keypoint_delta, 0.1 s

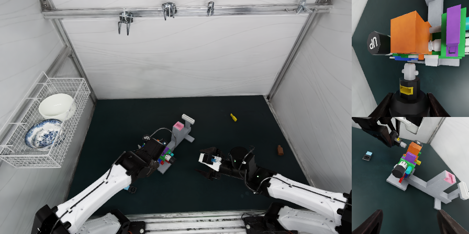R 99 706 353, -82 37 43, 30 -37 88, 75. L -135 717 370, -14 79 60, 68 51 -52, 48. Camera 875, 0 77 64, 100 1 0

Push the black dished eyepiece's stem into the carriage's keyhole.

R500500500498501496501498504 L500500500492492507510506493
